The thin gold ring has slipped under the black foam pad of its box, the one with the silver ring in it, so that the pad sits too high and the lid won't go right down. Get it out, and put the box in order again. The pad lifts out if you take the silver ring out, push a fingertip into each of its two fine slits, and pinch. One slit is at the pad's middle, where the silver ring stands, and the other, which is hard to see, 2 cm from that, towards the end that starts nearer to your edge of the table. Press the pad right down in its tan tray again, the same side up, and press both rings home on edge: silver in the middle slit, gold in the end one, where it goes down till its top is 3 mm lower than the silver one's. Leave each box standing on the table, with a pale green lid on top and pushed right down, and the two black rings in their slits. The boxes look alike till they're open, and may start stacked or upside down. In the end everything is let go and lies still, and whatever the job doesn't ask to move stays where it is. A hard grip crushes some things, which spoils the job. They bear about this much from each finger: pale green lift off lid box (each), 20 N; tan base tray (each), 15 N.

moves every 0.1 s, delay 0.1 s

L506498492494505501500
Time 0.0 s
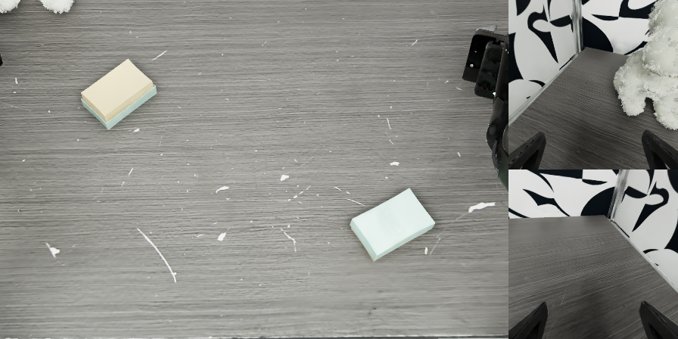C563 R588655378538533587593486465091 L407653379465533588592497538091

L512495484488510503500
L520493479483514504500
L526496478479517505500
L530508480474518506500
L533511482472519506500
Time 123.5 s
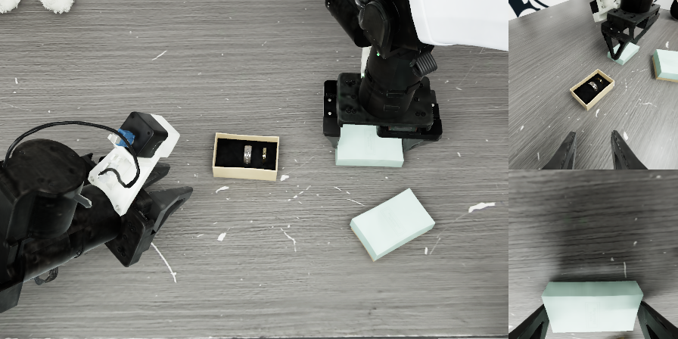C563 R540676352500600499600500496086 L483657330564549559568500426031

R499499500500500500494
R499499500500500500495
hold
hold
hold
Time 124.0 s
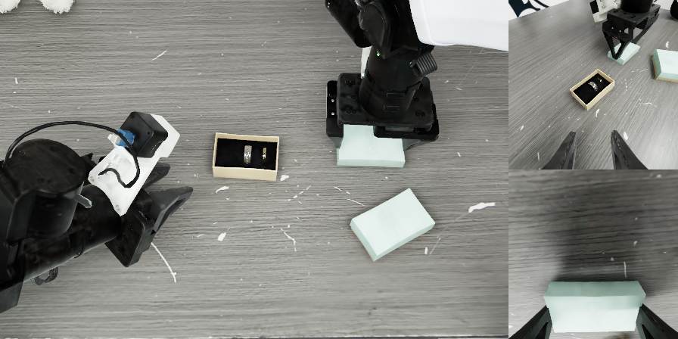C563 R540676352500600499600500496079 L483657330564549559568500426031

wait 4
R500487500
R500475501
R500464501
R499457501
R487458498500501502500
R474462495497501503500
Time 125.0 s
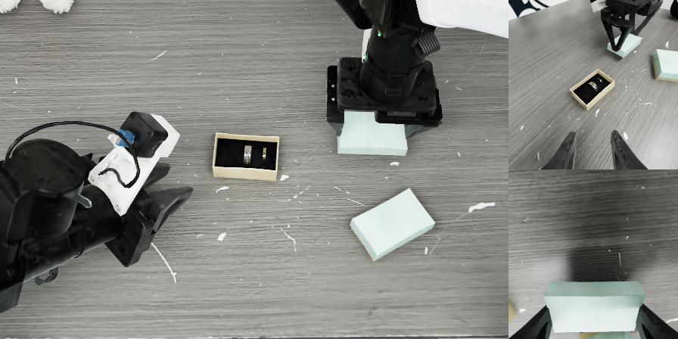C563 R540670353501600498600499496079 L483657330564549559568500426031

R471472493496501503500
R466483490493501503500
R465495487490502502500
R467500489490503502500
R463502489491503503500
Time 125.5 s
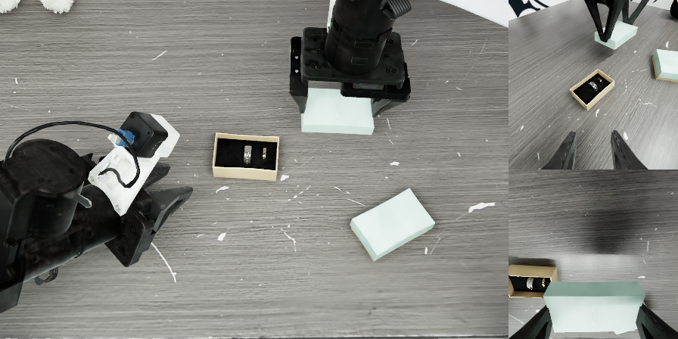C563 R526659354496600495600504497079 L483657330564549559568500426031

R461502490491504504500
R464502492492503503500
R467507492493503503500
R474509492493503503500
R478510493494503502500
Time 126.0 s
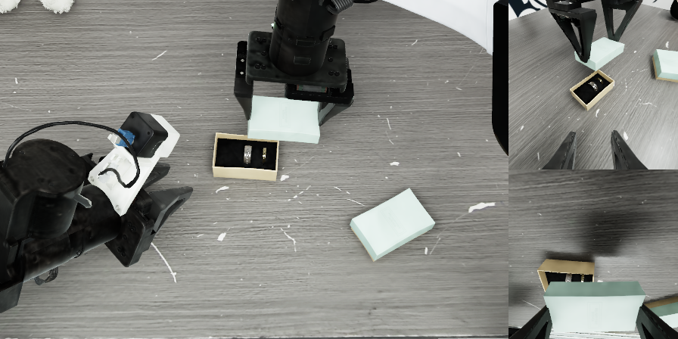C563 R512661352491599487600508496079 L483657330564549559568500426031

R481509495495503502500
R483507496496502502500
R486505496497502502500
R490505497
R493507497
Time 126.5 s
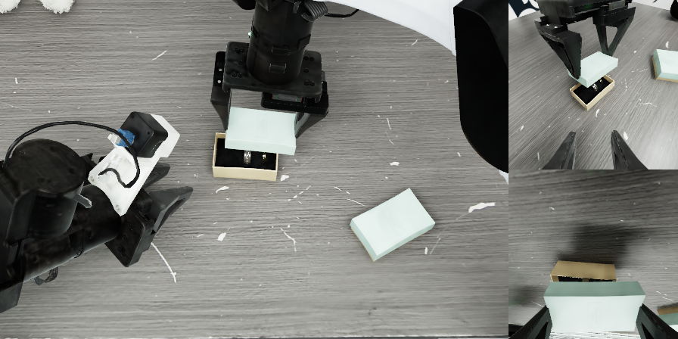C563 R506664350489598482599510494079 L483657330564549559568500426031

R495507499
R495510498
R497513497
R498514496
R498512496
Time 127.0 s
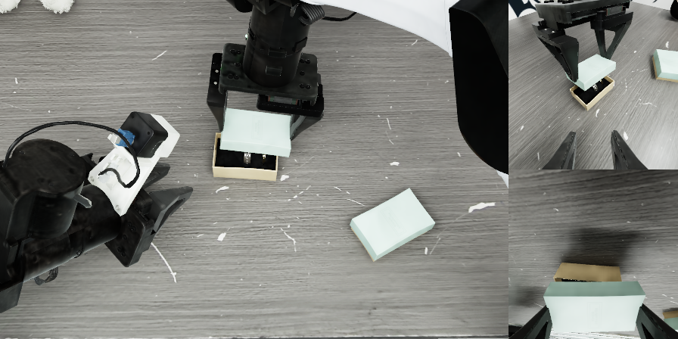C563 R505666350488598482599511493079 L483657330564549559568500426031

R497508497
R497506497
R498506497
R499505497
R500504498
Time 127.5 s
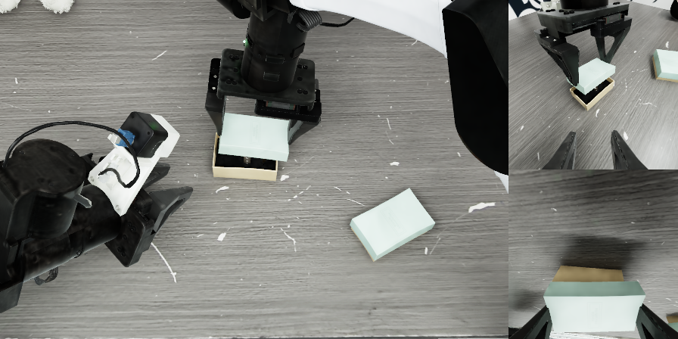C563 R505667350488598482599511493079 L483657330564549559568500426031

hold
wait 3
R498500497
R495500494
R492500492
R491499492
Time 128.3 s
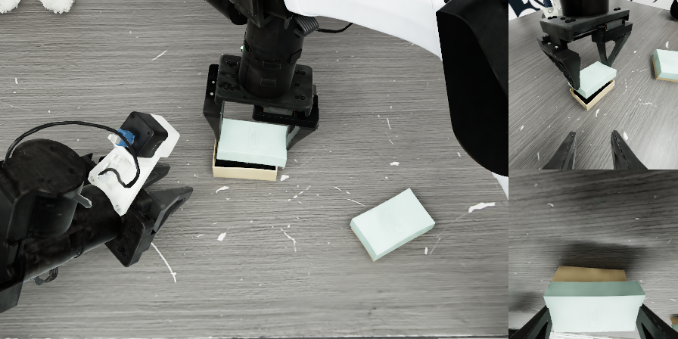C563 R504669348488597481599511493079 L483657330564549559568500426031

R492499493
R493499494
R494500495
R494502497
R494504498
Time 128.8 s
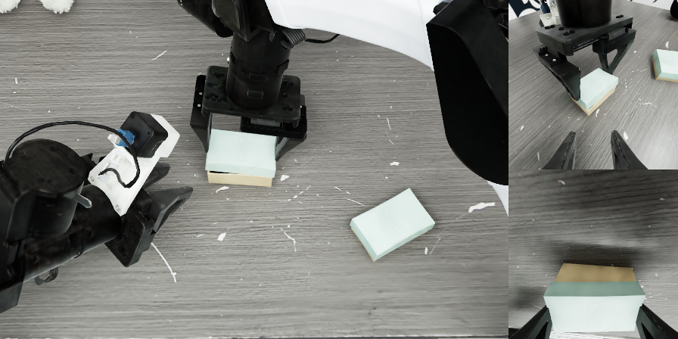C563 R501669345488597481599510493079 L483657330564549559568500426031

R494506498
R494508498
R494508499
R495509499503500497500
R494511499506500495500
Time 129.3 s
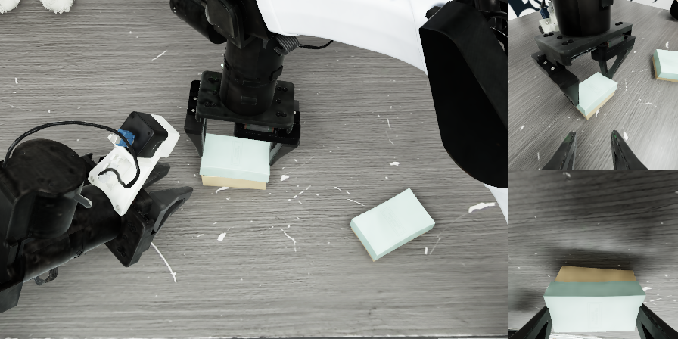C563 R499670344488598481599510492079 L483657330564549559568500426031

R495514498509500493500
R495515498511500491500
R498515499511500491500
R502514502511501491500
R503511504508502494500
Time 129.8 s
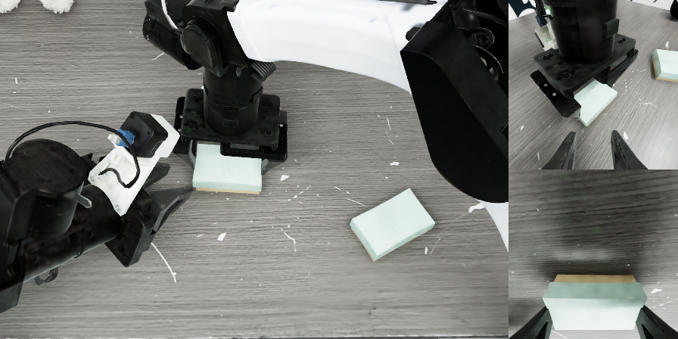C563 R497673342496600491600503494079 L483657330564549559568500426031

R503510504505502495500
R504509503503501496500
R504509503502501497500
R503509503502500497500
R503509503502500497500
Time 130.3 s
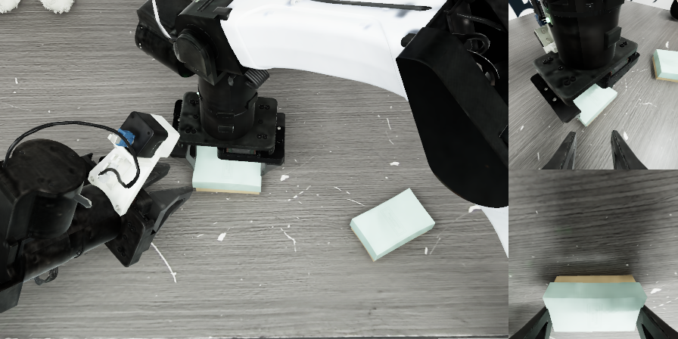C563 R497673342499600494600501493079 L483657330564549559568500426031

R503509503502500497500
R503509504502500498500
R503498504502500498512
R503487503502500498512
R503476503502500498508
R502466504502500498500
R502454512503500499500
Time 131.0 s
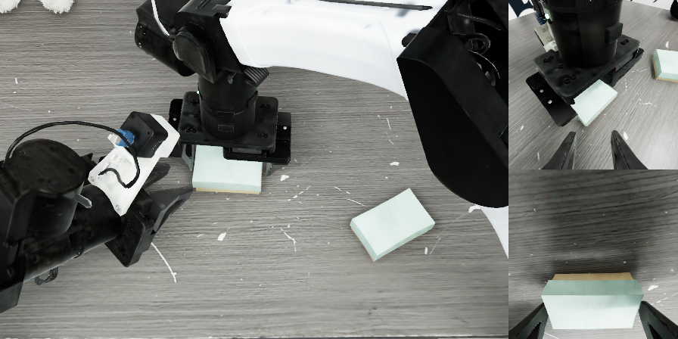C563 R497672342500600494600500493090 L483657330564549559568500426031

R504447519503500499500
R507458516502500498500
R511475509501499496500
R516494503499499494500
R514499501499499494500
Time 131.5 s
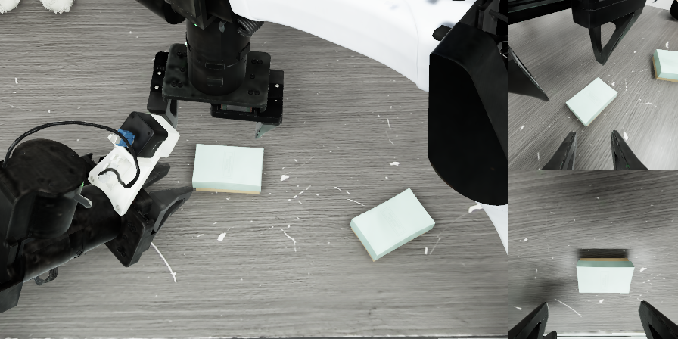C563 R494657346497600496600503492090 L483657330564549559568500426031

R510498504501499496500
R508497505502499497500
R506497506
R504497505
R502497504
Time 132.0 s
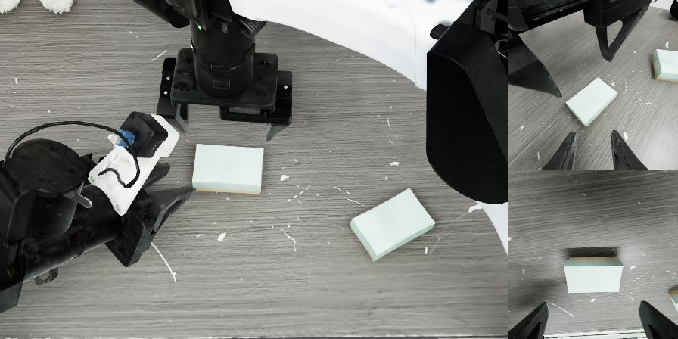C563 R497658346501600495600498493090 L483657330564549559568500426031

R500497502
R498497501
R498497501
R498498500
hold
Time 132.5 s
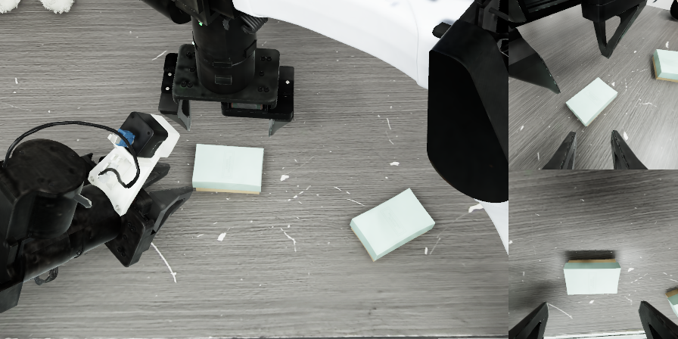C563 R498657347501600497600498493090 L483657330564549559568500426032

hold
hold
hold
hold
hold
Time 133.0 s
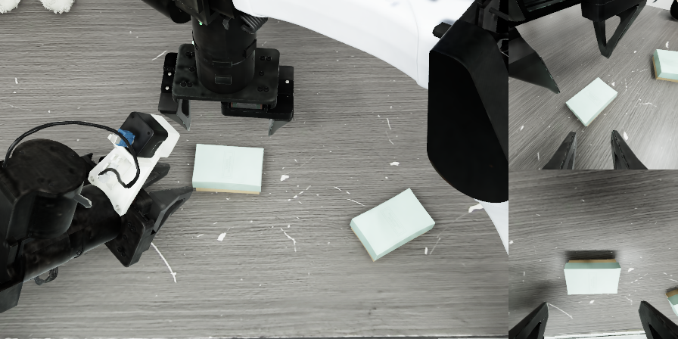C563 R497657347501600497600499493090 L483657330564549559568500426032

hold
hold
hold
hold
hold
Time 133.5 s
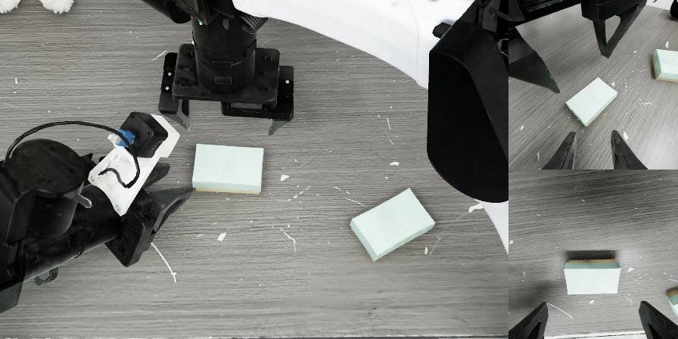C563 R497657347501600497600499493090 L483657330564549559568500426032

hold
hold
hold
hold
hold
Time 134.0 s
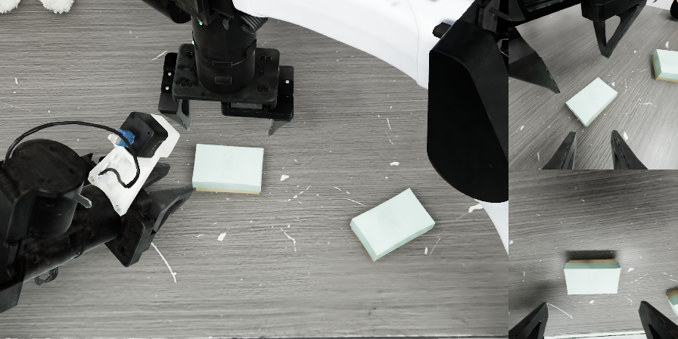C563 R497657347501600497600499493090 L483657330564549559568500426032

done
